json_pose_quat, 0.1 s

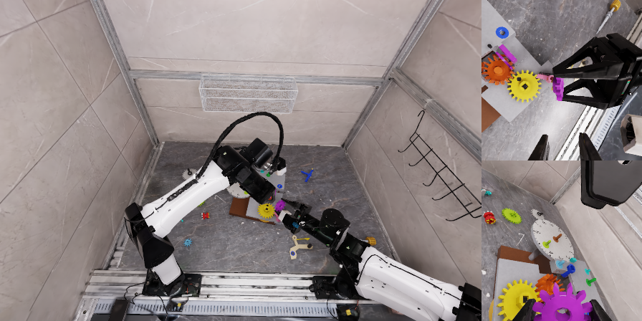R 220 -79 209, 66 73 -19, 62 -39 68, 46. L 210 -20 288, 4 -55 -84, -78 -54 31, 26. Camera -119 83 849, 65 -1 -76, 1 -100 3
{"right": {"position": [0.220, -0.079, 0.209], "rotation": [0.022, -0.539, -0.552, -0.636], "gripper": 0.046}, "left": {"position": [0.210, -0.020, 0.288], "rotation": [0.249, 0.865, -0.412, 0.141], "gripper": 0.026}}

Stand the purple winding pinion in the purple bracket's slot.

{"right": {"position": [0.218, -0.068, 0.236], "rotation": [0.025, -0.499, -0.547, -0.672], "gripper": 0.035}}
